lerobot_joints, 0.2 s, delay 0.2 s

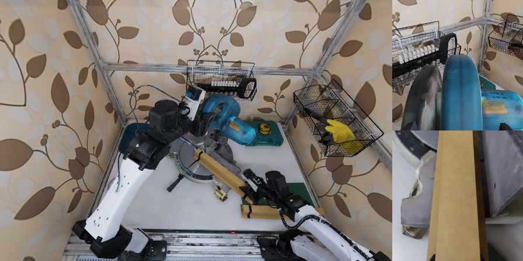R joints 22 53 27 -17 -19 -17, 236 -151 114, 52 56 -65, 73 -68 0, 30. L joints -33 84 113 -39 10 2, 332 53 512, 72 -68 -16, -69 -72 0, 65. Camera -92 96 909, 65 -2 -76, -1 -100 2
{"right_j1.pos": 21.9, "right_j2.pos": 53.0, "right_j3.pos": 26.7, "right_j4.pos": -17.2, "right_j5.pos": -18.5, "right_j6.pos": -17.0, "right_grip.pos": 32, "left_j1.pos": -33.4, "left_j2.pos": 84.2, "left_j3.pos": 112.8, "left_j4.pos": -38.6, "left_j5.pos": 9.9, "left_j6.pos": 1.9, "left_grip.pos": 69}

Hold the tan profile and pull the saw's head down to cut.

{"right_j1.pos": 21.1, "right_j2.pos": 53.3, "right_j3.pos": 27.2, "right_j4.pos": -16.2, "right_j5.pos": -20.0, "right_j6.pos": -17.9, "right_grip.pos": 11, "left_j1.pos": -34.6, "left_j2.pos": 89.2, "left_j3.pos": 117.7, "left_j4.pos": -36.4, "left_j5.pos": 7.7, "left_j6.pos": 0.9, "left_grip.pos": 69}
